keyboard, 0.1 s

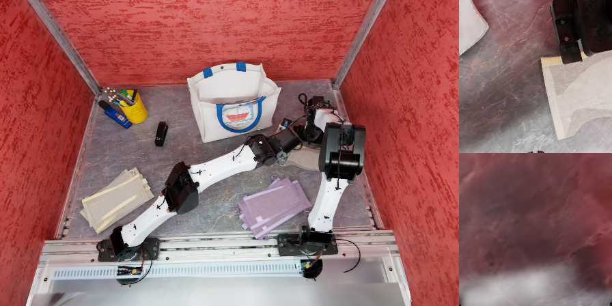R 314 920 530, 3 99 11, 96 0 -27, 91. L 171 815 449, 29 78 56, 89 1 -46, 3. Camera 934, -1 88 47, 100 1 0

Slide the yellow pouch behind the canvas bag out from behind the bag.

R> a1 s2 L> x1
